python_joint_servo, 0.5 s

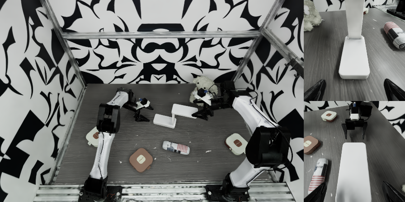R joints -1 98 82 -55 -52 -64, 371 -174 208, 21 79 -58, 96 -26 -1, 88. L joints -9 153 126 -73 68 101, 438 69 52, -25 -90 -36, -96 26 0, 89. Camera -122 67 885, 63 -1 -78, -1 -100 1
right.servo_j([-0.013, 1.712, 1.439, -0.958, -0.916, -1.124])
right.gripper.move(0.088)
left.servo_j([-0.154, 2.664, 2.201, -1.276, 1.188, 1.769])
left.gripper.move(0.089)

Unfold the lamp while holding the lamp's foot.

right.gripper.move(0.090)
left.servo_j([-0.147, 2.676, 2.202, -1.274, 1.194, 1.781])
